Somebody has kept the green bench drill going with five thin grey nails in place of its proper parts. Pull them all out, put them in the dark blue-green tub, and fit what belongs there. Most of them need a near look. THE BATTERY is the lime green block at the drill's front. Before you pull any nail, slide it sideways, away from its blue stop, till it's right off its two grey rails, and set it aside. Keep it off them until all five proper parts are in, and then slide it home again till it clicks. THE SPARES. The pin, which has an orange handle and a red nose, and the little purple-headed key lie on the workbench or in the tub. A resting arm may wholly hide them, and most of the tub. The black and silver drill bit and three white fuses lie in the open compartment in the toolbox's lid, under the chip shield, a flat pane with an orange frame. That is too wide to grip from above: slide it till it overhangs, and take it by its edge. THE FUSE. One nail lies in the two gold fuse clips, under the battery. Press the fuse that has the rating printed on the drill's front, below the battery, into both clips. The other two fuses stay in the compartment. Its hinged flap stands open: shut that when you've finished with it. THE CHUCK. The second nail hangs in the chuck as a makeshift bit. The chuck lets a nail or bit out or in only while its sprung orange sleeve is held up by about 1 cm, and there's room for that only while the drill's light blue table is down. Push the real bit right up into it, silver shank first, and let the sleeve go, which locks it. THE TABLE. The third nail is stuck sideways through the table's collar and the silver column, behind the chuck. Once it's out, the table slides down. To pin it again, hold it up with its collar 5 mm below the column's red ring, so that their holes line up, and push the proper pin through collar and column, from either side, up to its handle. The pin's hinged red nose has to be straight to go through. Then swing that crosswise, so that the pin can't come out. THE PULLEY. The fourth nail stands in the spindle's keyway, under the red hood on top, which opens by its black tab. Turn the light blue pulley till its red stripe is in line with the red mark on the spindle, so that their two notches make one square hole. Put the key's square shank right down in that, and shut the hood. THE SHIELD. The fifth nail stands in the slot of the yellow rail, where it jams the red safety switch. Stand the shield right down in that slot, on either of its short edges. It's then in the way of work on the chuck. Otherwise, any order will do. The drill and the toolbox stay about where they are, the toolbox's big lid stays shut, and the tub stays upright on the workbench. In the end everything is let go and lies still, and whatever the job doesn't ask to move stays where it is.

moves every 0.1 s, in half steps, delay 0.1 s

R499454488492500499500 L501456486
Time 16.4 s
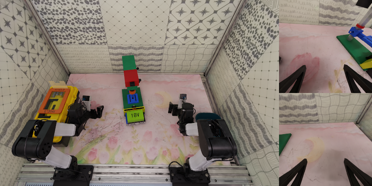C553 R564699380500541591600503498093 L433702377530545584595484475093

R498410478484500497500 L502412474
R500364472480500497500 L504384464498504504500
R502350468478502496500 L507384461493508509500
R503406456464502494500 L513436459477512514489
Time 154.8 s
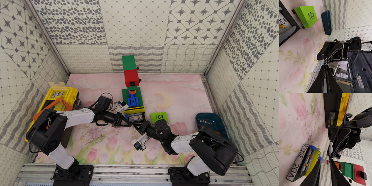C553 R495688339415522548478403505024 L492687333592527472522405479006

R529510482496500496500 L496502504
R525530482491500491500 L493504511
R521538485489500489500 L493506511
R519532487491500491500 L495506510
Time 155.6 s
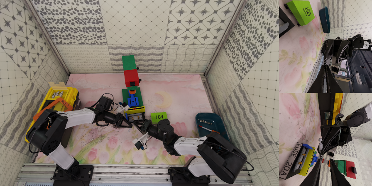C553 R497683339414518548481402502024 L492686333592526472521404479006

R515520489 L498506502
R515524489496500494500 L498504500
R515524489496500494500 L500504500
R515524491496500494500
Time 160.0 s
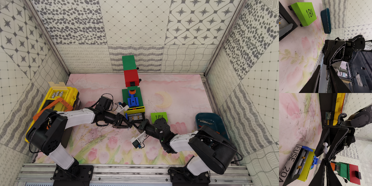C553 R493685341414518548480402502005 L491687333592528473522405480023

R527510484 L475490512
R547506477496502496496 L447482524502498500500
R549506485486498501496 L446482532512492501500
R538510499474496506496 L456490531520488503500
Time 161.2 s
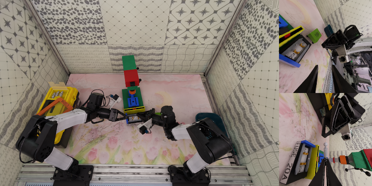C553 R500687356410520538497408540005 L484683347594534502530420448035

R496524524441484518496 L501480566554468502505
R498522526441484518496 L501476566556466502500
R498522526441484520496 L501474568556466502505
R498526526439484520496 L499470566558466500500
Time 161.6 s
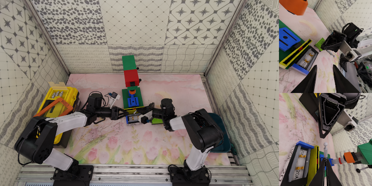C553 R500689364406518530504420560005 L485683354592534520538433436041

R498526524437484518496 L497468568560466500505
R498520526439484518496 L497470568560466500500
R500518528439486520496 L497474566558466502505
R502522528437486520496 L495478567558466502500
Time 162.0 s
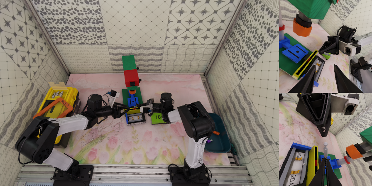C553 R499690372404515522508438578005 L486681362589527538546451426047

R502526528437486518496 L492478565558466502505
R500520530439486520496 L490476565558466500500
R500514532443486520496 L490472563558466500505
R502514528445486520496 L490468559556466498500
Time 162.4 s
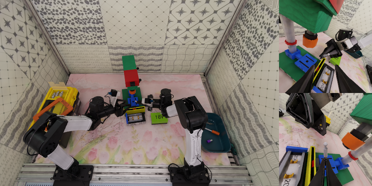C553 R499693380402509516511461592005 L487681370583518553556470423052

R503512516457488513496 L489466545546472499500
R503510512461490511496 L489466539542474497500
R503508510465490510496 L486466535538476497500
R503510514467492510496 L488472533534478496500
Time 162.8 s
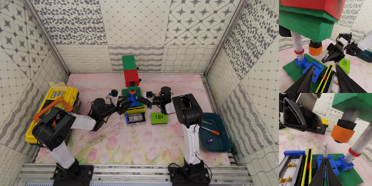C553 R499693384401504511510478597005 L487680375579509561562485423054

R505516510470492508496 L490474529528480496500
R507516508472494506496 L490470527528480496506
R505512510476494506496 L492468527528482496506
R505512510476494506496 L492468529528482496500
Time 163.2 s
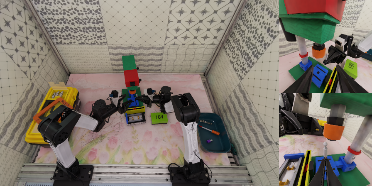C553 R499694387400501509509490599005 L487680378575504566566492425059

R505516512476494506496 L492470529528482494500
R504518506480496503496 L492472523524484494500
R506516502484496501496 L491474517518486495500
R506512498488498499496 L491474513514488495500
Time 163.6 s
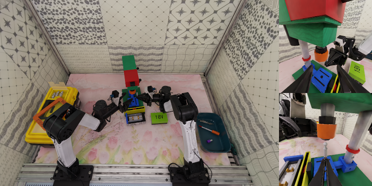C553 R499694389400498507507497600005 L487679380573499568568498427059

R506512498492498499496 L491474511512488493500
R506514498492498499496 L493478509510490493500
R504514498494498498496 L493482509508490493500
R504514498494498498496 L493488509506492496500
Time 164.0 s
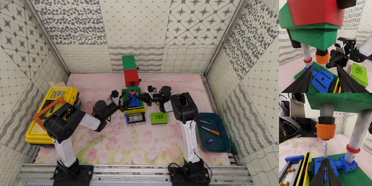C553 R499694388400498507507498600005 L487677381572495570570500428059

R502514500 L494492506502494498500
R500512500 L496496504
R500508500
hold
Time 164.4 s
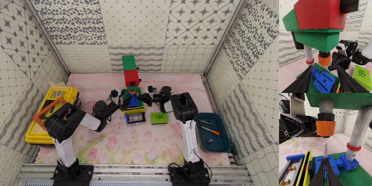C553 R499695388400499506506501600005 L486676382569494572572500430059

hold
hold
hold
hold
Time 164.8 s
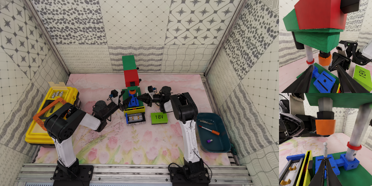C553 R499696388400499506506501600005 L486676382569494572572500431059

R486500499 L511500509502502498500
R472500500502502504496 L521502519504502496500
R462502501 L530506528506502494500
R458504501 L530514528506500494500
R458500499 L528512528505500492500
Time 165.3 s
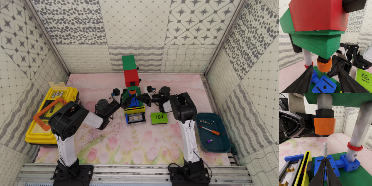C553 R496697388400499506506501600005 L490676386570490571571501430059

R462494503 L526506530507498489500
R474492506 L515500521505498492500
R484496505 L505500510502498494500
R490498503
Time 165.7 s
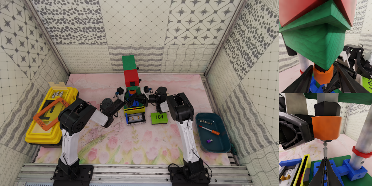C553 R492696388400498506506500600005 L494677389570486570571502430059

R492498503 L496502500
R492498503 L496504500
R492498501 L496506500
R492498501 L498506500
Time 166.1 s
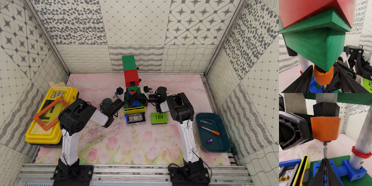C553 R492696389400498506506500600005 L494676389569485571572501430059

R492498501 L498508500
R492498501 L498510500498500500460
R494498500 L498510500498500500460
R496500498 L500508500498500502460
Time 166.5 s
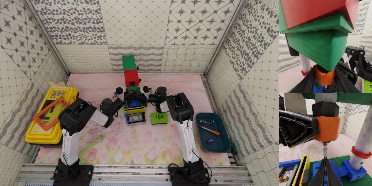C553 R492696389400498507507500600005 L493676390568484572573500431041

R498500500 L502508498498502502460
L502508498498502502460
L502496498
L502484498
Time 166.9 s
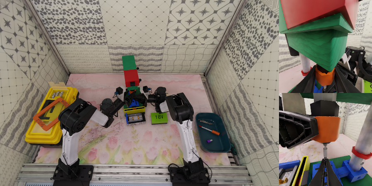C553 R491696389400498507507501600005 L493676390568484572573500431041

L502466496502502500490
L500448496504502500490
L500448496
L500436496508502495490
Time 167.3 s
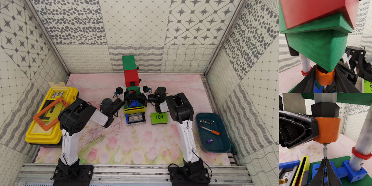C553 R491696389400498507507500600005 L493676390568486572573500431041

L500424496512502493490
L500422496511502491490
L498420496513502491490
L498420496515502489490
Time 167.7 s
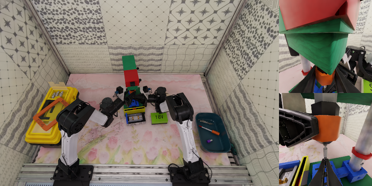C553 R491696389400498507507500600005 L493676390568487572573501431041

L500426496513502491490
L500430496511502491490
L500436496510502493490
L500442496508502493490
L500448496508502493490
L500452498506502496490
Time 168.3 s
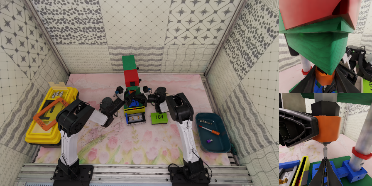C553 R491696389400498507507500600005 L493676390568488572573501431041

L502458498504502496490
L502456498504502496490
L500456498504502496490
L500456498504502496490
L500456498504502496490
L500456498504502496490
L500456498504502496490
L502458498506502494490
L502460496508502493490
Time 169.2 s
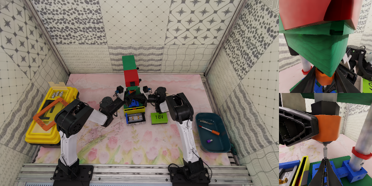C553 R491696389400498507507500600005 L493675390568490572573501431041

L502462496507502491490
L500464498507502491490
L500468498507502491490
L500470498507502491490
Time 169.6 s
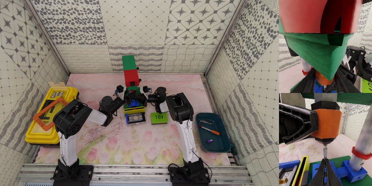C553 R491696389400498507507500600005 L493675390568490572573501431041

L502470498507502491490
L502472496508502493490
L502472498508502493490
L500472498508502493490
L500474498508502493490
L502476498508502493490
L502478496508502493490
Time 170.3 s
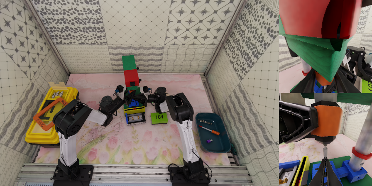C553 R491696389400498507507500600005 L493674390568490572573500431041

L502478498508502493490
L500480498506502496490
L500482498506502496490
L502482498506502496490
L502482496506502496490
L502482498506502496490
L502482498506502496490
L502482498506502496490
L502482498506502496490
L502482498506502496490
L502482498506502496490
R500494500 L502488498506502496490
R500490500 L500492498506502496490
R500482500 L500492498506502496490
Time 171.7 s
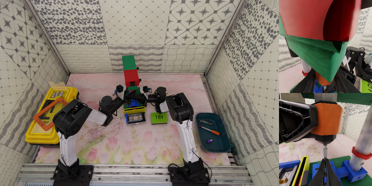C553 R491696389400498507507500600005 L493674390569489572572500431041

R500476500 L502492498506500496490
R500466498 L502492498506498496490
R500458498 L502492498506498496490
R500452498 L502492498506498496490
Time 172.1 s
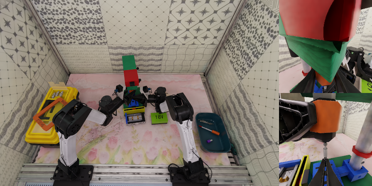C553 R491697389400499507507502600005 L493674390569489572572500431041

R500444498 L502492498506498496490
R502442500506500502496 L502492498506498496490
R502444498506500502496 L502492498506498496490
R502446500506500502496 L502492498506498496490
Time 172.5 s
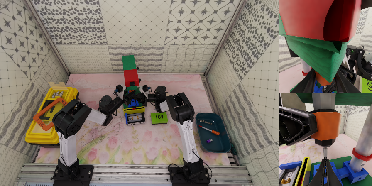C553 R491694389400499507507503600005 L493674390569489572572500431041

R504450500506500502496 L502492498506498496490
R504456500506500502496 L502492498506498496490
R504462500506502502496 L502492498506498496490
R504462502506502502496 L502492498506498496490
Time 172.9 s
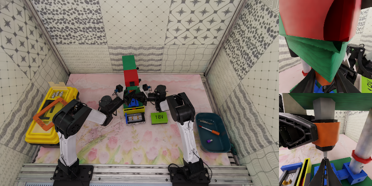C553 R491692389400499506506503600005 L493674390569489572572500431041

R504462502506502502496 L502492498506498496490
R504462500506500502496 L502492498506498496490
R504466500506500504496 L502492498506498496490
R502476500506500502496 L502492498506498496490
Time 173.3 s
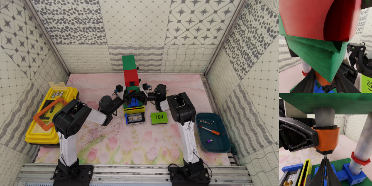C553 R491691388400499507507504600005 L493674390569489572572500431041

R502476502508500503496 L502492498506498496490
R500476502508500503496 L502492498506498496490
R500476502508500503496 L502490498506498496490
R500478502508500503496 L502490498506498496490
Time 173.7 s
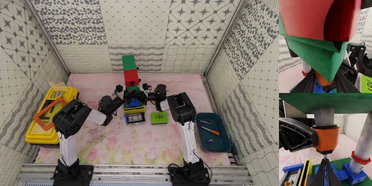C553 R491691388400499507507504600005 L493674390569489572572500431041

R500478502508500503496 L502490498506498496490
R500478502508500503496 L502490498506498496490
R498478502510500503496 L500490498506498496490
R498480502510500503496 L500490498506498498490
